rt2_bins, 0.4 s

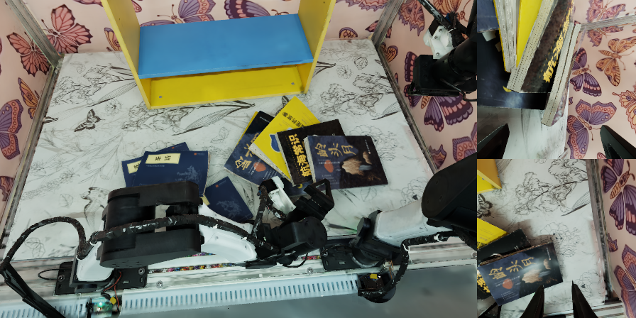R 275 -414 247, 36 -6 -93, -16 -99 0, 27. L 132 -203 66, 74 -60 -29, 12 -31 94, 94. Camera -115 2 710, 49 -4 -87, -8 -100 0

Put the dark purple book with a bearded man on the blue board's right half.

0 128 128 128 128 128 128 177 142 116 127 129 127 128 0
